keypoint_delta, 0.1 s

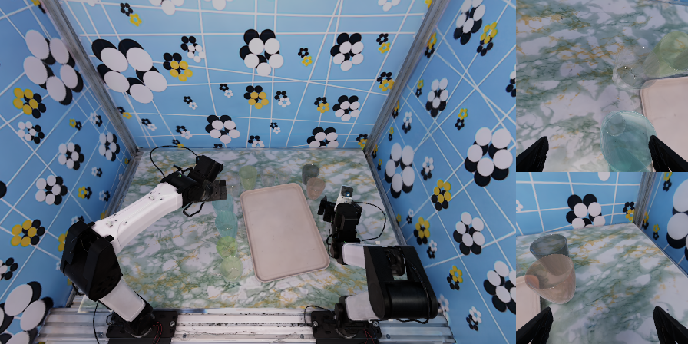R 292 766 486, 23 34 91, 97 0 -24, 91. L -179 704 490, -2 83 56, 99 -5 11, 91. Camera 876, -1 77 64, 100 1 0

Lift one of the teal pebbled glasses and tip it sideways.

R500500500 L516497497486519482488509468
